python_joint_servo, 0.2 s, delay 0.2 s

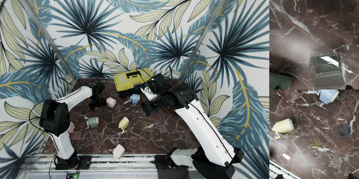R joints 35 80 104 -90 2 2, 229 -154 317, 34 21 -92, 53 -85 0, 79. L joints -17 113 87 -67 0 -47, 343 199 71, -6 2 -100, 48 -88 -5, 75. Camera -42 -63 801, 62 -2 -78, -1 -100 1
right.servo_j([0.613, 1.396, 1.809, -1.568, 0.041, 0.032])
right.gripper.move(0.079)
left.servo_j([-0.303, 1.967, 1.519, -1.171, -0.002, -0.822])
left.gripper.move(0.075)

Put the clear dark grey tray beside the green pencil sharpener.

left.servo_j([-0.345, 1.932, 1.560, -1.195, 0.019, -0.997])
left.gripper.move(0.076)
